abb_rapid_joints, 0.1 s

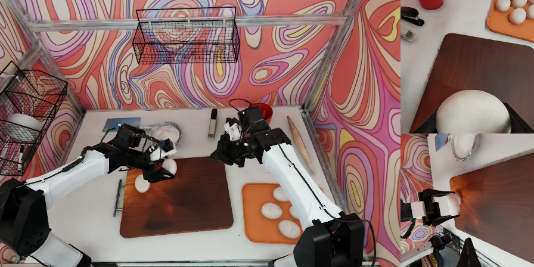R joints 18 86 79 -51 -36 34, 313 -101 232, 23 69 -69, -1 -71 -71, 0. L joints -25 93 65 -28 34 37, 319 56 140, 18 -70 -69, -95 -29 5, 68. Camera -100 -99 854, 63 5 -78, 4 -100 -4
T_ROB_R: MoveAbsJ [17.9,85.6,78.6,-51.5,-35.7,34.0], vmax, fine, tool0;
T_ROB_R: g_MoveTo 0.0;
T_ROB_L: MoveAbsJ [-24.8,92.7,64.6,-28.2,34.2,37.3], vmax, fine, tool0;
T_ROB_L: g_MoveTo 67.6;

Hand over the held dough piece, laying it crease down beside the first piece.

T_ROB_R: MoveAbsJ [22.4,93.2,83.8,-60.6,-23.0,30.7], vmax, fine, tool0;
T_ROB_L: MoveAbsJ [-25.5,98.4,70.0,-38.3,25.4,43.6], vmax, fine, tool0;
T_ROB_L: g_MoveTo 26.7;
